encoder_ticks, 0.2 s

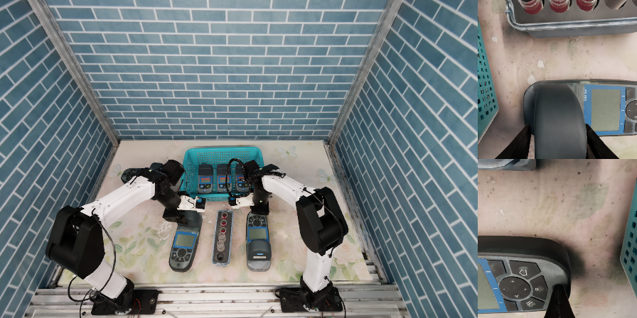R joints 27 106 76 -59 -2 -61, 298 -143 57, 0 4 -100, 100 -3 -1, 0. L joints -24 94 69 -59 19 71, 261 125 99, -5 -34 -94, -99 12 1, 54. Camera -131 -52 890, 64 -2 -76, -2 -100 1
2360,3253,2912,1378,2027,1356,0,1772,3121,2836,1377,2267,2861,54

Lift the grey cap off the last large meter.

2361,3261,2909,1387,2021,1357,0,1772,3121,2836,1378,2267,2862,47
